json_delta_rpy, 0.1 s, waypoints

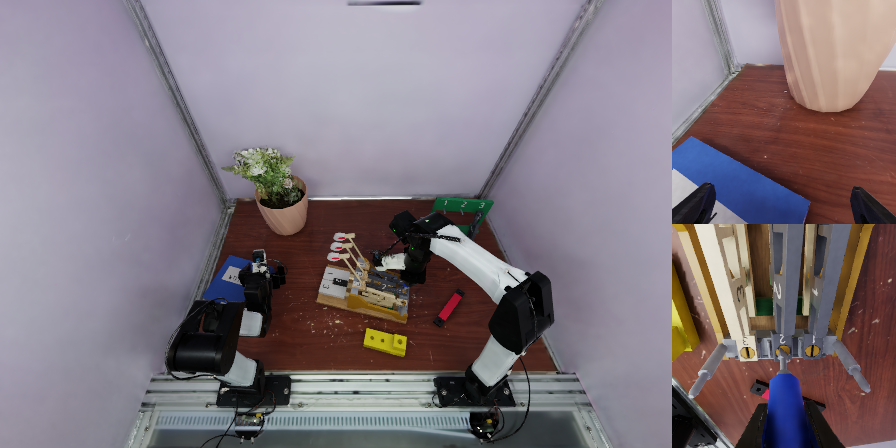R 272 -145 149, 0 -1 -100, 97 -25 0, 23. L 358 325 95, 94 19 -28, 17 -98 -8, 86. Camera -123 67 884, 64 1 -77, 0 -100 -1

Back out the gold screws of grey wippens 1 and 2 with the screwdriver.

{"right": {"position": {"x": -8.9, "y": -4.1, "z": 21.8}, "rotation": {"roll": 1.8, "pitch": -4.0, "yaw": 5.4}, "grip": 0.15}, "left": {"position": {"x": 0.1, "y": 0.0, "z": 0.2}}}
